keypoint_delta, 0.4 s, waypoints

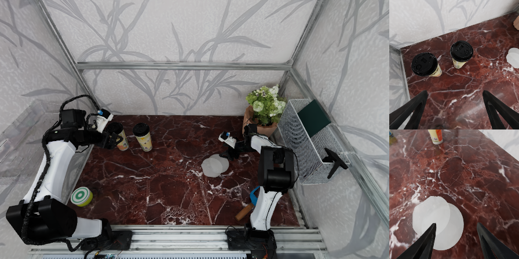R 160 812 533, -69 67 26, 38 2 93, 70. L -370 627 487, 30 73 62, 91 -1 -42, 94. Camera 894, 0 77 64, 100 0 0

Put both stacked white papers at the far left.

R494520476496497541534495531 L500500500504499499496500502
